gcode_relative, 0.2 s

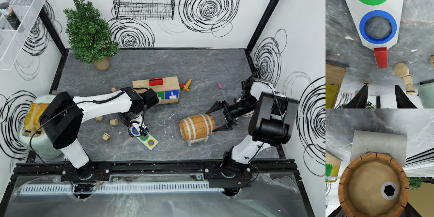R 182 -236 128, -15 80 -58, -96 -25 -10, 80. L 235 138 74, 35 35 -87, -70 71 0, 39. Camera -199 -8 881, 51 -2 -86, -2 -100 1

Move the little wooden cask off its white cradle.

T1 G91 G1 X-6.7 Y6.6 Z14.9 A3.1 B3.1 C-1.1 S39.6
T2 G91 G1 X0.1 Y-0.2 Z0.3 A0.0 B0.0 C0.0 S40.1
